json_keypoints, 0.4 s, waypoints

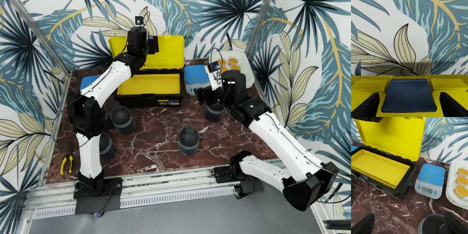R 290 -188 276, 82 32 -47, 36 -93 0, 90. L 569 46 312, 96 -11 -28, -11 -99 1, 79. Camera -181 -28 852, 51 -4 -86, -10 -99 -2
{"right": {"points": [191.3, -226.6, 333.2, 269.8, -137.2, 276.1, 309.7, -239.3, 276.4]}, "left": {"points": [454.2, 58.8, 344.6, 563.3, -3.5, 311.8, 574.3, 95.1, 311.2]}}

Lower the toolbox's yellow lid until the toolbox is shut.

{"right": {"points": [191.3, -226.6, 333.2, 269.7, -137.1, 276.1, 309.8, -239.5, 276.4]}, "left": {"points": [454.2, 58.8, 344.6, 563.9, 3.0, 311.5, 573.6, 88.7, 311.5]}}
